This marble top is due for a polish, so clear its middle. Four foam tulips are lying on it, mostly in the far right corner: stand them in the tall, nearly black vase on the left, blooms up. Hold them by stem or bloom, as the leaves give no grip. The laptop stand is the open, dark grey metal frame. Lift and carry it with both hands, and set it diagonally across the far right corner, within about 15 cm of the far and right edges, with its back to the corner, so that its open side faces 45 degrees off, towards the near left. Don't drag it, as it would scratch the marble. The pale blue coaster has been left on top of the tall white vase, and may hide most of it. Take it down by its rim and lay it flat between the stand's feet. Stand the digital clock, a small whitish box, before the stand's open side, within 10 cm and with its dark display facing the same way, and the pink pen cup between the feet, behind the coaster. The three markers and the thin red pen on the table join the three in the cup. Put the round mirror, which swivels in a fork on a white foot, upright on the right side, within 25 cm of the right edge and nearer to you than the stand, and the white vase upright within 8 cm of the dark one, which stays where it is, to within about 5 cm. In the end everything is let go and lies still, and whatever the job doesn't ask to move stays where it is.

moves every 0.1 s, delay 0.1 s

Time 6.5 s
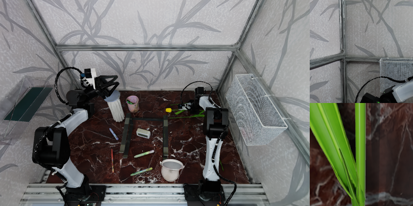C551 R564722409487592537502463593002 L454618383592470525527504404046

R501508496
R501508497
R501508496
R501508495497500499499
R500503492496500500499
R500497488496501500499
R494481483496501503499
R488465478497502507499
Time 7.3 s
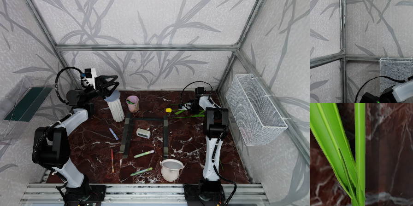C551 R564722409487592537502463593002 L454618383592470525527503404046

R470445476500503517499
R452426477504504526499
R436411483508504533499
R427403488511502535499
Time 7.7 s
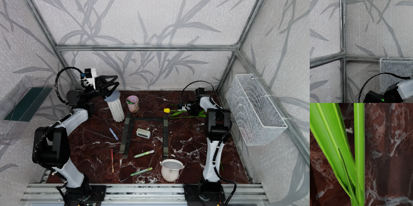C551 R558716401477591533509468594002 L454618383592470525527503404046

R425401490510500536499
R427404489508499537499
R430406487505497537499
R432406484504495536499
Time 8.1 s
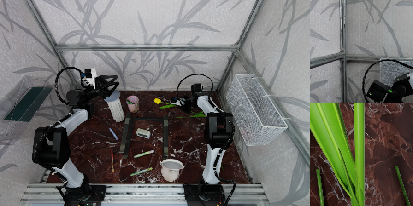C551 R536696397450579537520470593002 L454618383592470525527503404046

R432404482502492535499
R432400481501490535499
R433396481500488534499
R434392480500486534499
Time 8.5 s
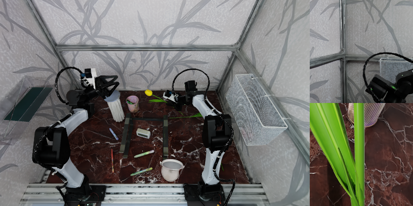C551 R517681393427562529523483596002 L454618383592470525527503404046

R436393478498484532499
R437398476495481530499
R439406477494480527499
R442418477493479523499
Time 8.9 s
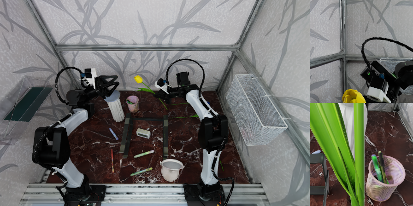C551 R497657389410540515513491599002 L454618383592470525527503404046

R456438482496483517499
R468448487502488512499
R485460490504493508499
R495465491506496506499
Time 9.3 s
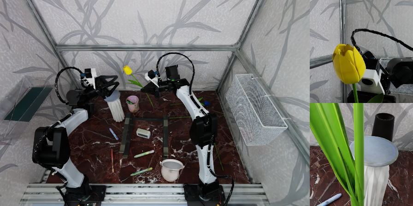C551 R483646387404528500500499600002 L454618383592470525527503404046

R500469492506497505499
R501470492506498505499
R501470492506498504499
R501471493506498504499
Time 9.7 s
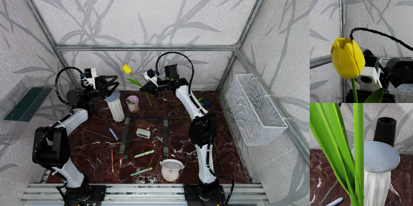C551 R481644387403526498498499600002 L454618383592470525527503404046

R501473493506498504499
R501481493504498503499
R501489495
R501490496
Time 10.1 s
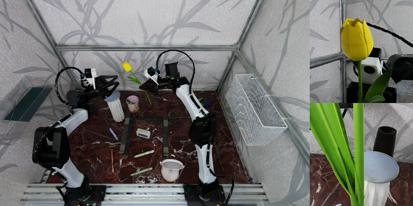C551 R481640386403523497496496600002 L454618383592470525527503404046

R501491497
R501491497
R501492497
R501493498
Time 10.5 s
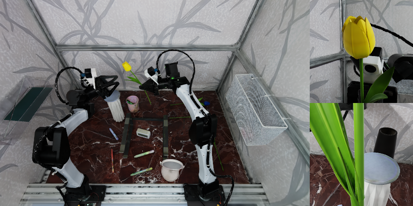C551 R481639386403523497496495600002 L454618383592470525527503404046

R501496499
hold
R500502501
R500503501
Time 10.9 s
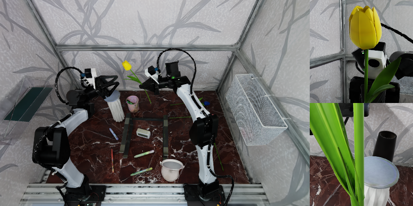C551 R482637385403522497496494600002 L454618383592470525527503404046

R499502501
R499502501
R500502501
R500502501
R500502501
R500502501
R500502501
R500502501 L506499506499498500500
R500502501 L511498512499495501500
R500502501 L527491516499495501500
R499502501 L540484518499494501500
R499502501 L544480516499496501500
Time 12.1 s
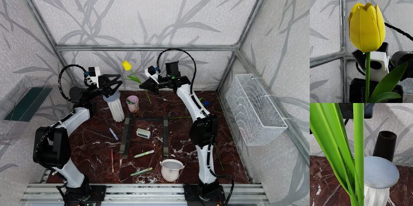C551 R482637385403522497496494600002 L458617384592471525527503404046

R500502501 L541482516498496500500
R500502501 L529491516497496500494
R500502501 L522497515497497500494
R500502501 L512500511497498500477
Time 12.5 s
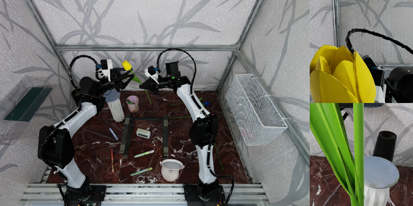C551 R482637385403522497496494600002 L474609386593471523526505404042

L505499506498498500480
L501499503499498500469
L500497501501498499479
L500496501501498499493
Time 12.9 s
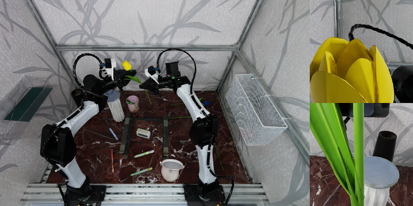C551 R482637385403522497496494600002 L476610388593472524526503403005

L500496500
L500496500
L500496500
L500496500
L499496500
R499501501500501500517 L499496500
R499501501500501500517 L499496500
R500502501500501500512 L499497500
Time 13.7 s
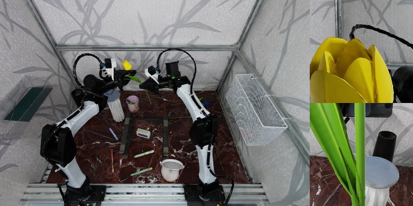C551 R482637385402522497496493600011 L476610389593472525527503404001

R500502501 L499498498
R500503500 L499498497
L499499497
R501500498499500499513 L500499497
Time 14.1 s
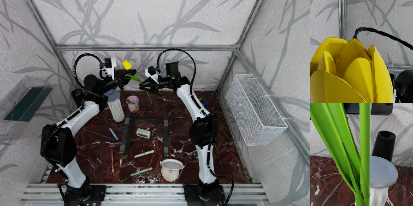C551 R481638386402522498496494600017 L476609389592471527529502404001

R501498496500499499513 L500499497
R509497495501498499507 L500499498
R517497494 L499500499500500501500
R535500497499502496500 L494496506499496500500
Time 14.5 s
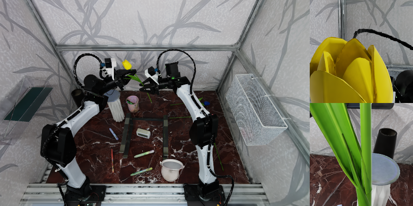C551 R482638385403523497496494600029 L476610389592471527528502404001

R552503501495507493500 L488493513497492500500
R569508500489519486505 L474479526496484499500
R576515496484528479505 L458467537495476499500
R579521486479534475507 L444457542495469498500
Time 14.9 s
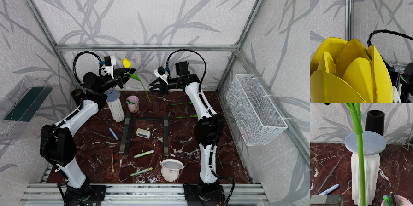C551 R498642388406532508509502600033 L473608393590473533535500406001

R579521481479536473500 L437456542495466499500
R580526480477537472506 L432462538494464500500
R582532481475538472500 L428468536493462501500
R583535482474539473506 L422477531492460502500
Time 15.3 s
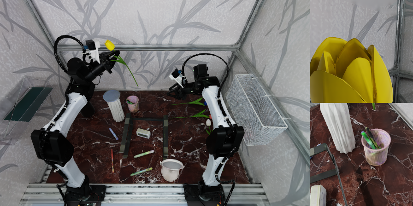C551 R522645383424558531545511588040 L454592404575472560563499422001

R584536479473539473505 L418482526491458503500
R584533477474539473506 L414491518491458504500
R584529476475539473500 L411495510492457505500
R584527474476540473500 L412504501492459506500
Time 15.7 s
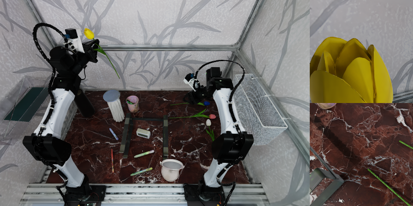C551 R545654380457582539579513560047 L429585411546478586588498453001

R584524473476540472500 L413507493492460507500
R582519475478538473500 L419512485492463507500
R581517478480537474500 L424518481492466506500
R569522484482531479500 L443521484493476504500
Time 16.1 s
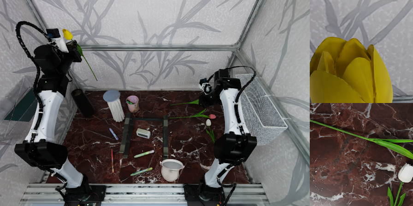C551 R569660375494595530597498524048 L404586408510487599599502490001

R558530487484525483500 L459522490494483503500
R534529486487514491500 L479516496496492501500
R515528485491506497500 L492510499498497500500
R504520490494501500500 L498504499
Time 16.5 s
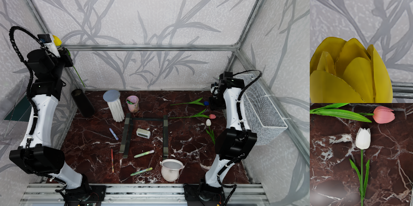C551 R584668372514598516599486502048 L392591404494494600600505507001

R501508495 L498501498
R502496499 L498501498
R502495499 L498501498
R502495498 L498501498
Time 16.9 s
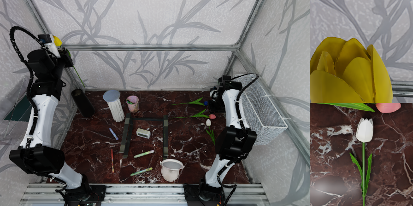C551 R584672371513598512599486502048 L392591404493494600600505507001

R502496497 L498500499
R502496497 L498498499
R501496497 L499496499
R500497498 L500496499
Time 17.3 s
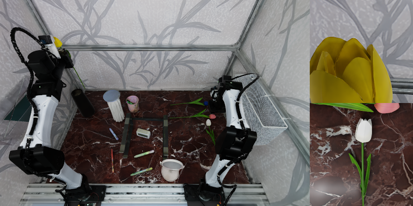C551 R584672371513598512599486502048 L392592404493495600600505507001

R500498498 L500496499
L500498499
hold
hold
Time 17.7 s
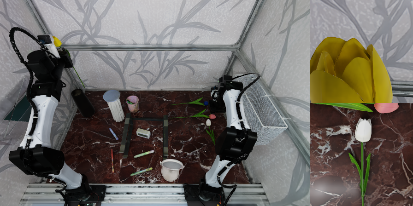C551 R584671371513598513599486502048 L392591404493493600600505507001

hold
hold
hold
hold
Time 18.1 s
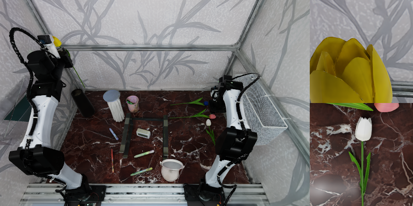C551 R584671370513598513599486502048 L392591404493493600600505507001

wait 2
R502505503503499499500 L496501498
R504510505505498498500 L492502496500500501500
R508527498506497498500 L486503492
R510540492507496498500 L485502490501500501500
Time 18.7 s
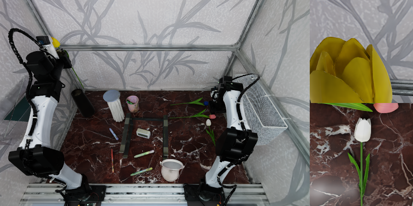C551 R585673370514598514599486503048 L389592403491494599599505509001

R513555483506495498500 L484500488
R515562481507495497500 L485499488502501501500
R514565480507495498500 L485500490502501501500
R514565479507495498500 L487502493502501501500
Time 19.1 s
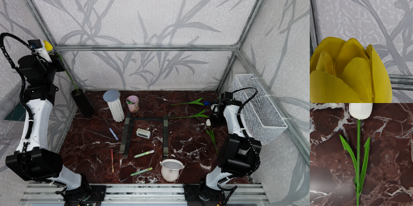C551 R589691358515598512599485505048 L381594399488494599599505513001

R512557483507496499500 L490505500
R510550485506497499500 L493508507502502500500
R507540492506498499500 L495510512
R505536494505499500500 L495512517
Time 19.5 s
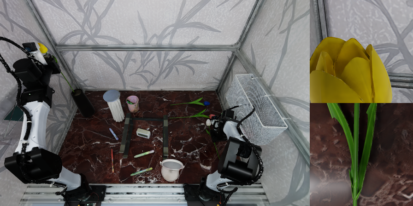C551 R592710347515598512599485506048 L377595398486492599599506514001

R503529499504500500500 L494519519501502500500
R501525502 L493526521
R499523504 L493536520497499500500
R498524502500499502500 L494539518496497500500
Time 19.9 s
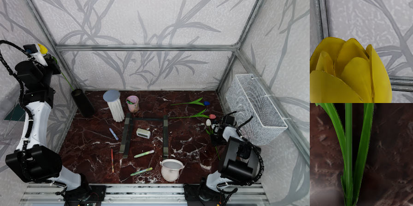C551 R594717345516598515598483505048 L375598400486490598599506515001

R497524499498499503500 L492543517495492499500
R496523498498499503500 L490545517494487498500
R495520496498500503500 L490552519493482496500
R494518495498500503500 L491560521492479495500
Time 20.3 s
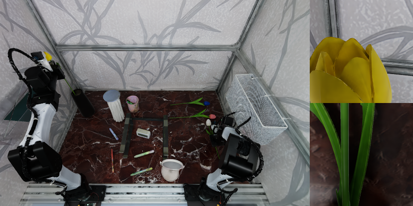C551 R595720346516598515598483505048 L373609402478494597597505522001

R494516494498500503500 L494568523491484494500
R493516494498500503500 L496580526489491492500
R493516494498500503483 L496600529483497490500
R493516494497500503483 L495620532477501488500
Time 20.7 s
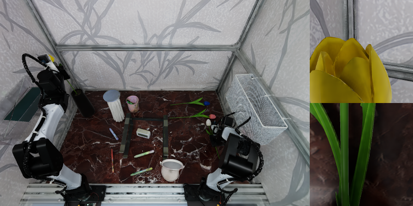C551 R595721347516597516598483505045 L373611403465485592593502536001

R494516493497500503475 L494632534472502487500
R494515494497500503484 L489628529472500488500
R495514493497500503476 L491581515482499493500
R496513493497500502483 L497538507492500496500
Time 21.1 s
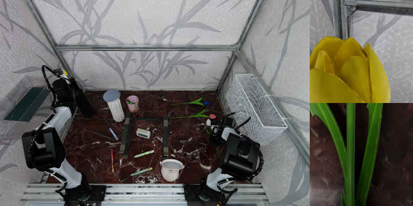C551 R594721347515597516599484505017 L372642410466508594594501534001

R496513491496500502500 L500518505497500498515
R496513489495500502500 L500517505497500498515
R494506486494500503500 L500517505497500499522
R492500484492500503500 L500516505497500499511
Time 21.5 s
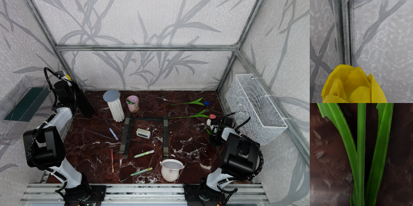C551 R594721347514598517599484506002 L372647410466513593594500535017

R485484485494499506499 L500515505497500499506
R479468487495498509499 L500516505497500499500
R461451497503494513499 L502515499496500499500
R446440510511490516499 L504514493496500499500
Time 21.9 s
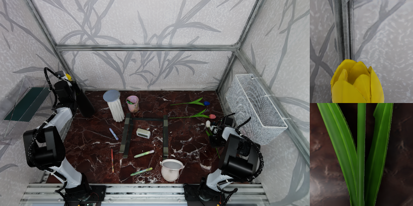C551 R591718344510599513599489507001 L372648410466513593594500535026

R432436518516486519499 L513510477496501498500
R426437519516485521499 L522501463498502498500
R425438518515484522499 L538485456501511494500
R425438517514483522499 L552473458505519491500
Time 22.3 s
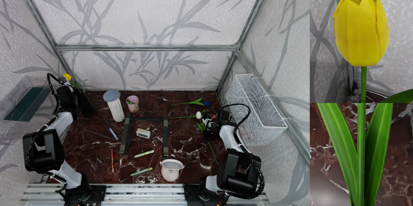C551 R573702349493596527598501521001 L374655403467520592594500534026

R425436516514482523499 L569469467506533485506
R425434516514482524499 L582476474504544480506
R425433514514481524499 L586480478503549478508
R424432513513480525499 L586481476502551477505
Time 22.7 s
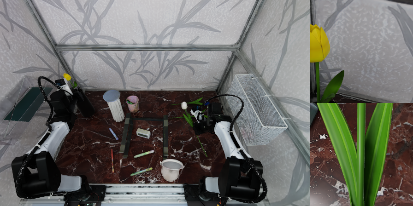C551 R552686355469589535590516541001 L390644393495512599599486507032

R424431513512478525499 L583480473502550478507
R424432512510477525499 L581475470503549478505
R424436511508476526499 L578471468504548478507
R425436509507475526499 L575466467506548479505
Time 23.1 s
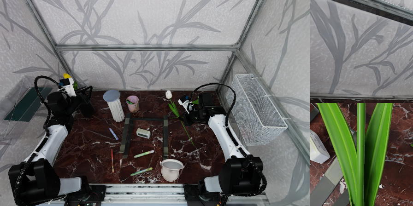C551 R531669360444576534574527561001 L411639389540505592586465464041

R425435508507473527499 L575464466507548479500
R424433508508472527499 L573466467507548480500
R423437506508470528499 L568476471505545482500
R423440505507468528499 L564481473504542483500
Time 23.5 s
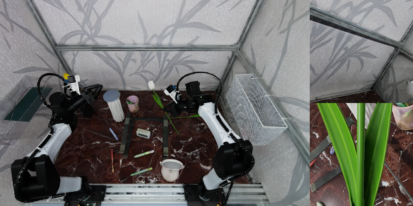C551 R509656365423560520549538578001 L432629383574485565553453429045

R425449506506468526499 L550485480504532488500
R427455507505469525499 L537487487505523491500
R444467505505476519499 L520487493505512496500
R460474504505483513499 L510488498505505499500
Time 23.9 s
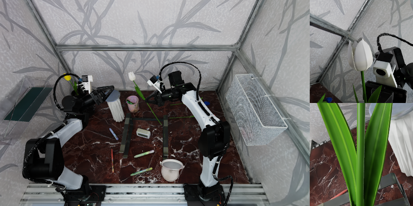C551 R486647372409542497517543589001 L448629380588474540522449417045

R480477498505490509499 L505492499503502500500
R492476494504494507499 L503494501
R498479489503495506499 L503496502
R498479490503495505499 L503497502
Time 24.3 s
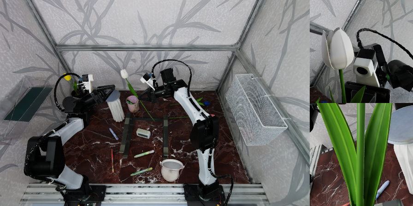C551 R479647375408537491508542590001 L449628379589472537520452415045

R498480490503496505499 L503497503
R498480491503496505499 L503498503
R498483492502497504499 L503499503
R499485493503498503499 L503502503
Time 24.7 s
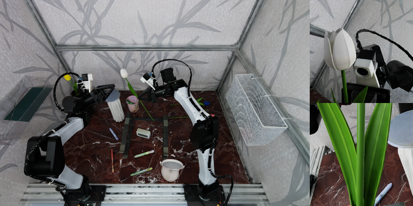C551 R479645374407535489505542591001 L449626379589471536520454414045

R499487495503498502499 L502504503
R500490496 L501503503
R501492497 L500501502
R501498498
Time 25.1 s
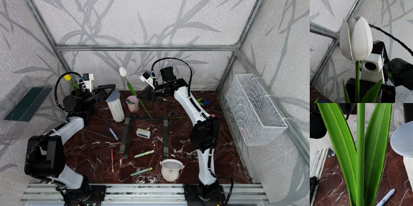C551 R479642373406533488502539592001 L450627380589472536519451415045

R501501499
R501501499
hold
hold
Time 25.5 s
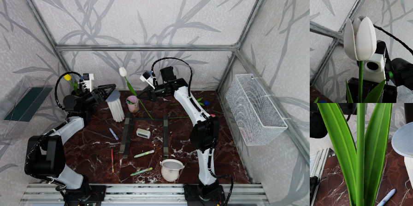C551 R479642373406533488502540592001 L450627380589472536519451415045

hold
hold
L503497505502496499500
L507496512502493498500
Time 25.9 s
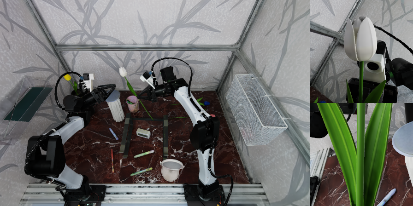C551 R479642373406533488502540592001 L450627380589472536519451415045

L520493519502492496500
L529491525502491495500
L533492525501493496500
L531494523500494497500
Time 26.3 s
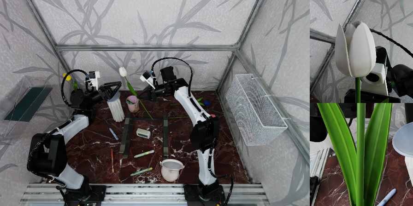C551 R479642372406533488502540592001 L459624383588469536519453414045

L521494518500495498495
L515493514500497499495
L507496509500497499477
L502498506500498499480
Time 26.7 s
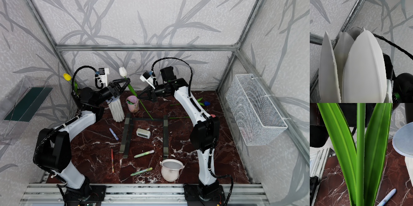C551 R479642372406533488502540592001 L468622387587468537519453414036

L499500504500498499469
L498500503500498499479
L498499503500498499493
L498499502
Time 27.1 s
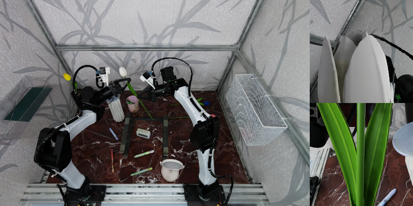C551 R479642372406533488502540592001 L468622387587468537519453414001

L498499503
L498499503
L498499502
L498499502
R500501501500501500517 L498499502
R500501501500501500517 L498499502
R500501500500501500513 L498500502
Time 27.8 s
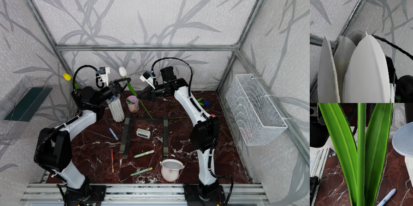C551 R479642373406533488502540592005 L468622387587468537520453414000

hold
L501501498
L501501498
R500500499499499500513 L501501498
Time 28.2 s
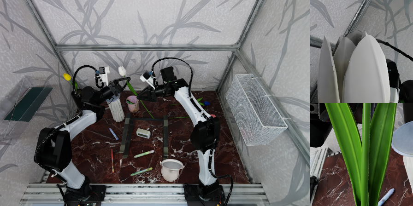C551 R479642373406533489503539592017 L468622388586467540521452415000

R500501497499498500513 L501501498
R508500495499498500507 L501502499
R515500494498497500500 L501503500500500501500
R530498498495500497500 L496499507499496502500
